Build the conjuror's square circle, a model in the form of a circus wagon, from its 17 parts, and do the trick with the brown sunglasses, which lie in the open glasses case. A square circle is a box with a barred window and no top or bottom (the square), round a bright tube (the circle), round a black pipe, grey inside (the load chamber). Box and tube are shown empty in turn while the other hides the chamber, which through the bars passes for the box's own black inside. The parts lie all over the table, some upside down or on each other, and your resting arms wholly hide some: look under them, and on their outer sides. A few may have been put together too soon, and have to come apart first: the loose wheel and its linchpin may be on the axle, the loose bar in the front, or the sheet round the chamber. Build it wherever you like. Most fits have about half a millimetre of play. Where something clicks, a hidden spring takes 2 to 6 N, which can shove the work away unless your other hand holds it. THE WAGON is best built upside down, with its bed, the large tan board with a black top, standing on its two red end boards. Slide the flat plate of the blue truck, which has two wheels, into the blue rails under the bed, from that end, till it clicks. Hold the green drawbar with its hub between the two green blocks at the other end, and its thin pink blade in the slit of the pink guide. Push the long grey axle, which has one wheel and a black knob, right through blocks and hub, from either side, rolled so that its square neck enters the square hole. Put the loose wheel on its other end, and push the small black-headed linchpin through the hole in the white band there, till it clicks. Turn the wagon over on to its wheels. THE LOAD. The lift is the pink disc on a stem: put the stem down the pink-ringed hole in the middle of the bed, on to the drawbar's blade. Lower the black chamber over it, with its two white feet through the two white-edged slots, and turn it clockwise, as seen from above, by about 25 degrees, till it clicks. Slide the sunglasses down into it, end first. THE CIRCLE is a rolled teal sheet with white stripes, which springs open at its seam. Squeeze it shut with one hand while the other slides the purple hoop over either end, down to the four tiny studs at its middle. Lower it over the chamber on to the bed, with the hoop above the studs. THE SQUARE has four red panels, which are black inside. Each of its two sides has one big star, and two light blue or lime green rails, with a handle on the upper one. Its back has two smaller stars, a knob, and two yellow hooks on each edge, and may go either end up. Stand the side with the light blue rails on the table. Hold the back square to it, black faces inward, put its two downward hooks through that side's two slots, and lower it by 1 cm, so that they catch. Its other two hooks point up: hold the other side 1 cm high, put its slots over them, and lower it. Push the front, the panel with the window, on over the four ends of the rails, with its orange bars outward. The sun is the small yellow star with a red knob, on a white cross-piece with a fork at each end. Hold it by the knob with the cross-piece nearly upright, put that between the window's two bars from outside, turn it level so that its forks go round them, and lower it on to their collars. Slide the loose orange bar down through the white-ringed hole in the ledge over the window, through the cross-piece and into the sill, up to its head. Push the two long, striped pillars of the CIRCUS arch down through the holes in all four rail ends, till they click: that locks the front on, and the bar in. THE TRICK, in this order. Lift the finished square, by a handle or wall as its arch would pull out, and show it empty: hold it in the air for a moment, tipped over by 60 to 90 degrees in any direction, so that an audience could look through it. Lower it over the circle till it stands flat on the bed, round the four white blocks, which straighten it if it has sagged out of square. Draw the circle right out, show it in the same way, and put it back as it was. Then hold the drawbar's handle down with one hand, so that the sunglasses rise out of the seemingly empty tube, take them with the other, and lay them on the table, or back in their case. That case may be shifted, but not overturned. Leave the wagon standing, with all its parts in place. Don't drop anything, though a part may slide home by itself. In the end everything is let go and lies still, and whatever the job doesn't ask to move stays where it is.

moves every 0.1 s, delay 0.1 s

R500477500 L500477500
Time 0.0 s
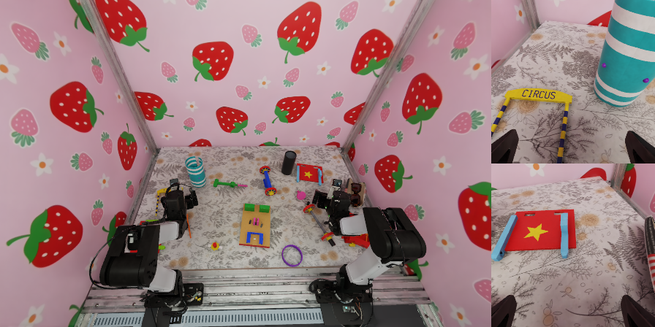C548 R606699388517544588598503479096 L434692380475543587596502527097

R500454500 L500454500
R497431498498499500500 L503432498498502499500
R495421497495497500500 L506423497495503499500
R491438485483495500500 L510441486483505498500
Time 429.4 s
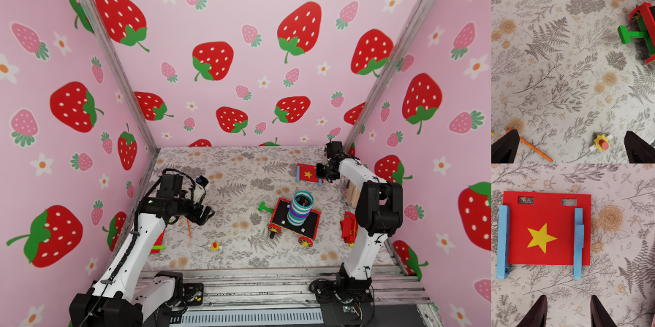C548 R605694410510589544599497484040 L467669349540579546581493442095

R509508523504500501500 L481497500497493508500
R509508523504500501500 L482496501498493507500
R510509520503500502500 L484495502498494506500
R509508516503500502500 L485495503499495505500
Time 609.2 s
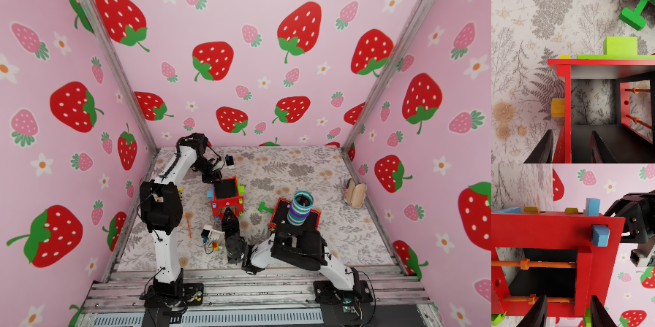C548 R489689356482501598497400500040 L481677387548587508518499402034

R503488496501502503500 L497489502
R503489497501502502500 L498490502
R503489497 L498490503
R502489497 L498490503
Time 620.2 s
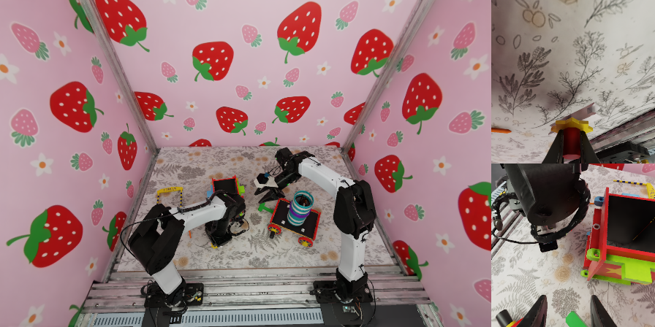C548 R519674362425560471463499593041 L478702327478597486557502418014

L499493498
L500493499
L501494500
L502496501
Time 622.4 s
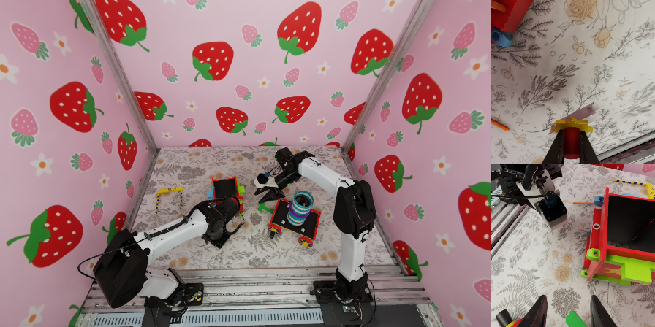C548 R519674362425560471463499593041 L481699331498598519580513441014

L512501520522483488490
L513500522522483488490
L512499522522483487490
L512498522522483487490
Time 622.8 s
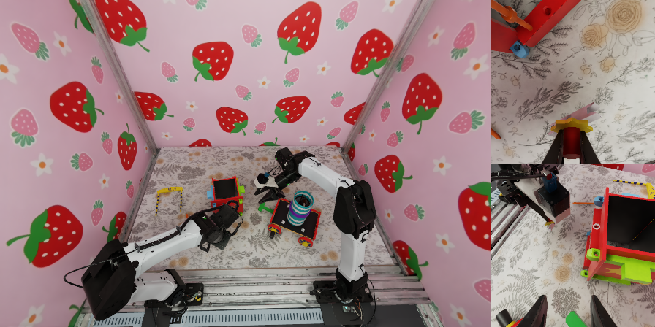C548 R519674362425560471463499593041 L482699333503594534587514453014

L512497522523482486490
L512496522524482486490
L511495523524482486490
L511493523523482486490
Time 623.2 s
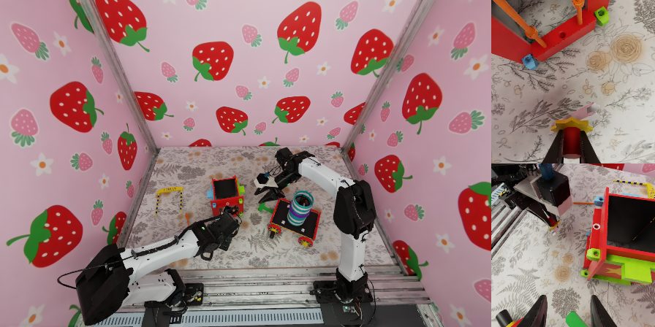C548 R519674362425560471463499593041 L485700336506585553595512470014

L510492523523483486490
L509491521522484487490
L508492519520485487490
L507493518519485488490
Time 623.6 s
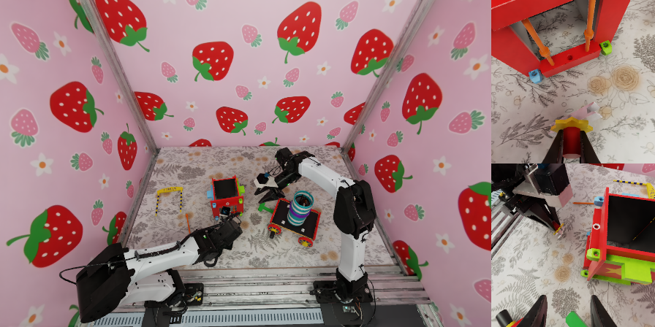C548 R519674362425560471463499593041 L487699339506575565598508482014

L506494517518486489490
L505495516518486490490
L505495515518486489490
L505494514518486489490
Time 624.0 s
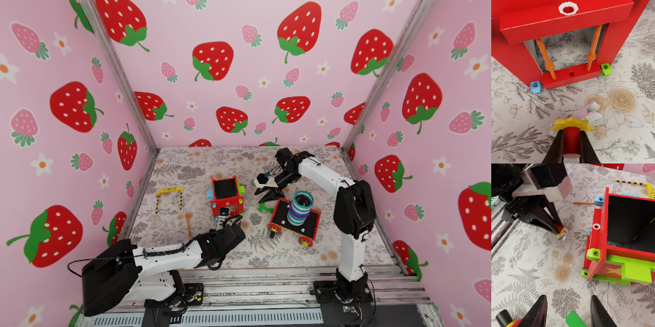C548 R519674362425560471463499593041 L489698342504565576600502493014

L504494514518487489490
L503493514518487489490
L502493513518487489490
L503493512518487489490
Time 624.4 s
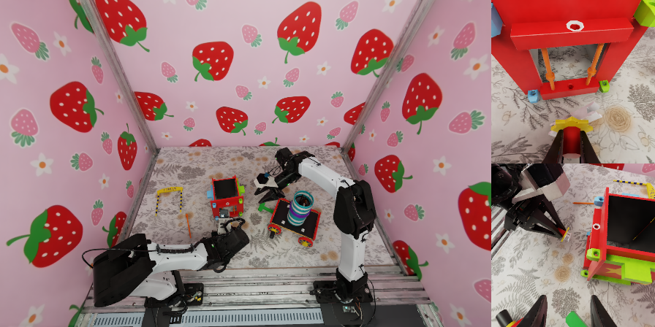C548 R519674362425560471463499593041 L490698344501555583600495503014

L503493511518487489490
L502493511517486489490
L501493510517486489490
L500492510518487488490
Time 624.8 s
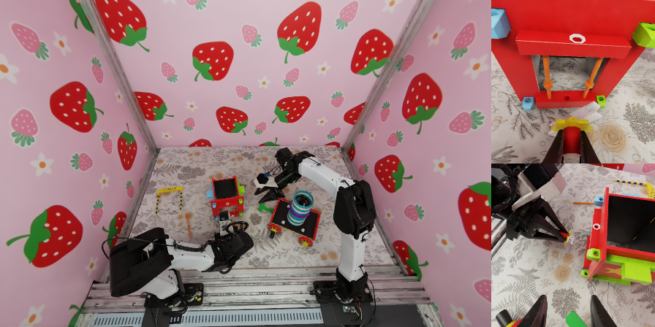C548 R519674362425560471463499593041 L492698347495544589599488511014

L502491510518487488490
L500491507515490490490
L499492504511492493490
L498491503508495494490
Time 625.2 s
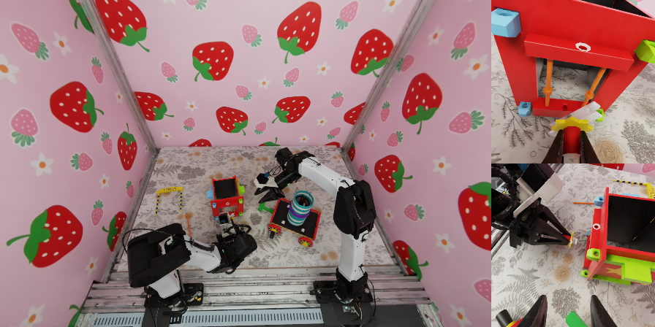C548 R519674362425560471463499593041 L492698349490534593596480518014

L498494502506496496490
L498496501505497497490
L498497501504497498490
L498499500503498499490
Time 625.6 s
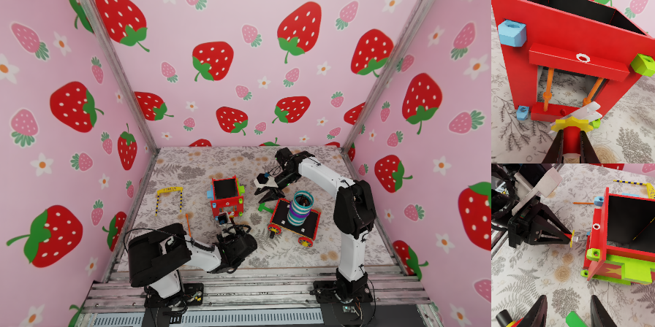C548 R519674362425560471463499593041 L493696349489531594595476519014

hold
hold
L498502500
L499502500
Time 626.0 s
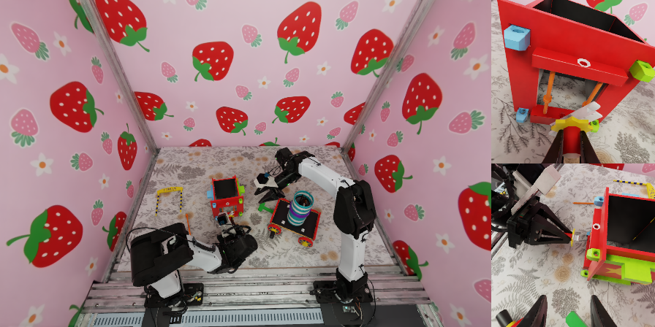C548 R519674362425560471463499593041 L492696350488529595594474520014

L499502500
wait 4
L499500503
L499500506
L499500508
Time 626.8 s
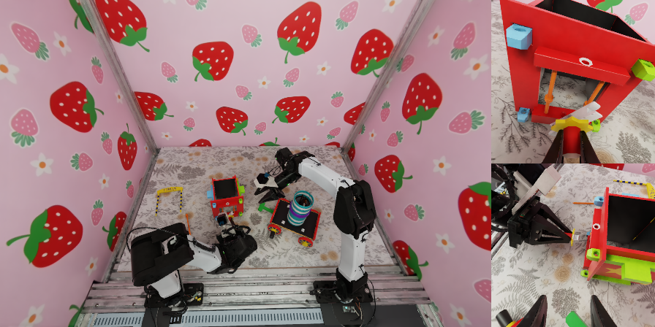C548 R519674362425560471463499593041 L492696350488528595595474520014

L499500509
L501500509
L502500509
L503501507
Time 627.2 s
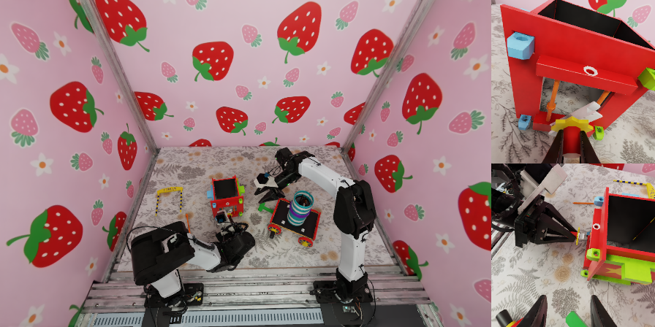C548 R519674362425560471463499593041 L491695352486528595594475521014

L503501504
L504501502
L503501501
L503501501
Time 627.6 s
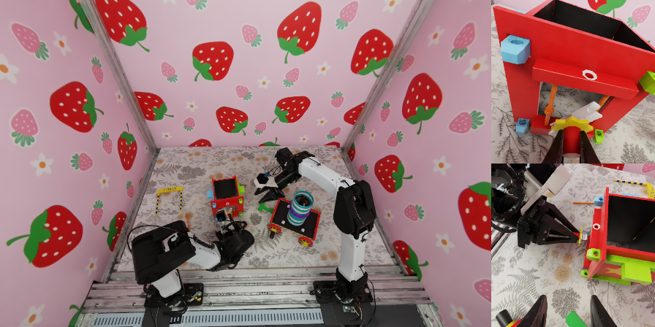C548 R519674362425560471463499593041 L491695353487528595595475521014

L503501501
L502501501
hold
hold
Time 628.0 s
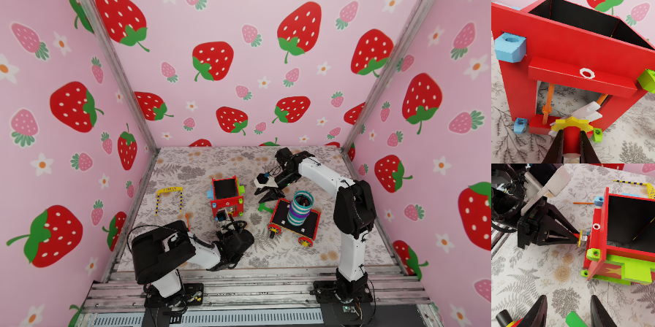C548 R519674362425560471463499593041 L491696353488529595595475520014

hold
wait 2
L499499503
L498499506
L498499509
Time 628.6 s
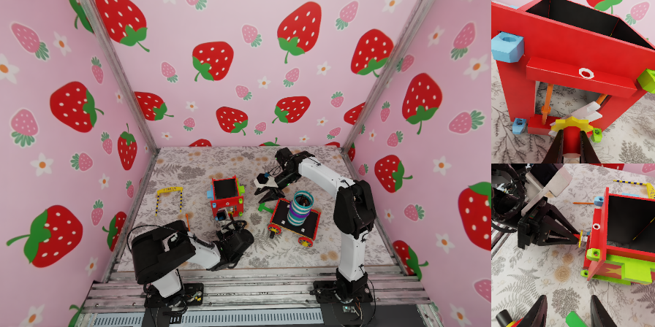C548 R519674362425560471463499593041 L491696354488529595595475520014

L499499509
L500499506
L501498506500501502490
L501498506500501503490
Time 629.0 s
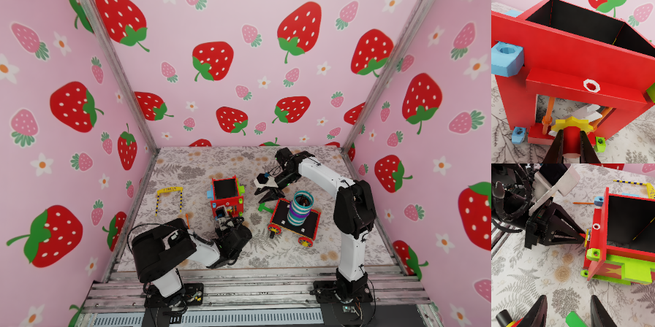C548 R519674362425560471463499593041 L490695356487529595595475520014

L502497505499500507490
L503496503499501509490
L504494502498500512490
L503494501498500514490
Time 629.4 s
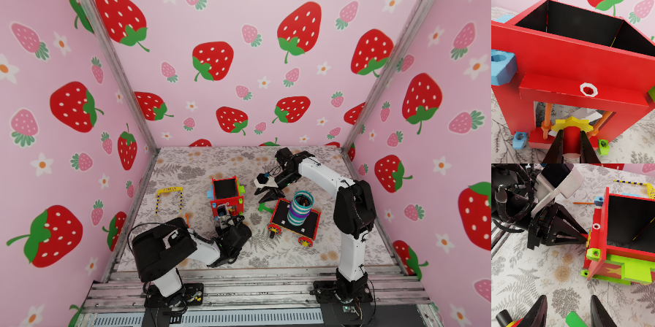C548 R519674362425560471463499593041 L490695357486530594596482519014

L502494501499499511490
L499495500500499507490
L499496500501498504490
L500495500501498503490
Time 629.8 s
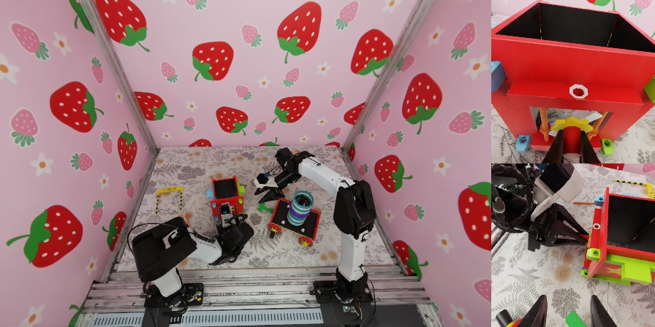C548 R519674362425560471463499593041 L490695358485531594598490519014

L500495500501498502490
L500495500
L500494500
L500495500
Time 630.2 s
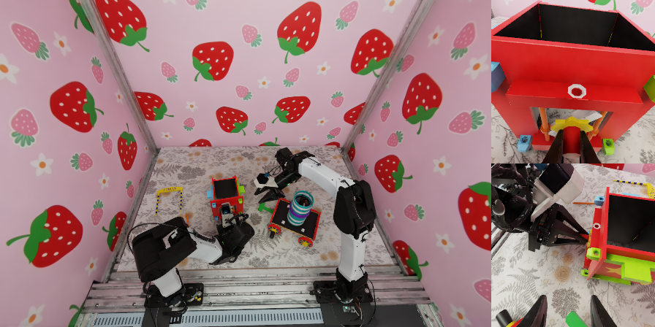C548 R519674362425560471463499593041 L490695358483531594598492520014

L500496500
L500497500
L500498500
L501498501
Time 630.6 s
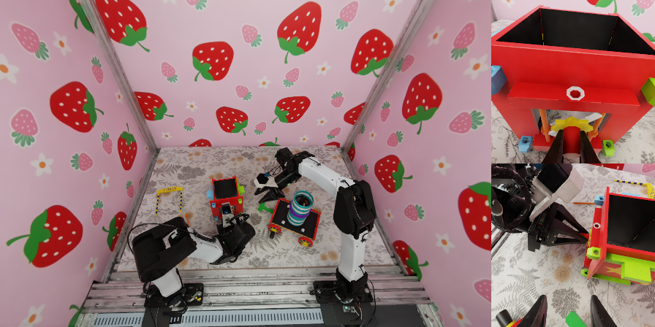C548 R519674362425560471463499593041 L490695358482530594598493521014

hold
L501498501
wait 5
L501500500499500503490
L500499500499500507490
L500498499498501510490
L499499499497501512490
